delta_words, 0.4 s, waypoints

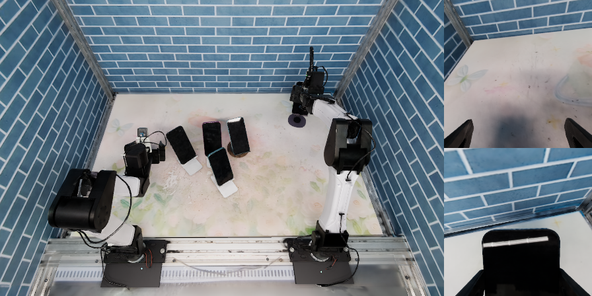R 363 727 760, 16 58 80, 98 -1 -20, 72. L -294 765 514, -13 36 92, 99 14 9, 93. Camera 854, 0 84 54, 100 0 0

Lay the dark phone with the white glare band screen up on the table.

R right 3 up 19 away 14 tipaway 0 close 25 L right 0
